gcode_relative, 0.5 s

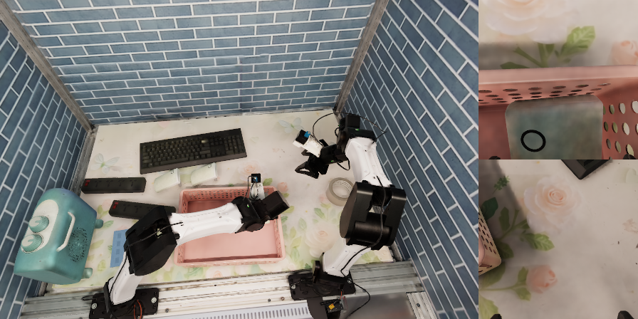R 361 -297 161, 33 58 -75, 87 -50 0, 73. L 261 -140 70, 61 -19 -77, -13 -98 14, 77. Camera -119 -46 904, 57 -4 -82, -9 -100 -1

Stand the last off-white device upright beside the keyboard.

T1 G91 G1 X0.0 Y0.0 Z0.0 A0.0 B0.0 C0.0 S72.8
T2 G91 G1 X7.9 Y-2.8 Z-9.6 A0.0 B0.1 C0.2 S78.1
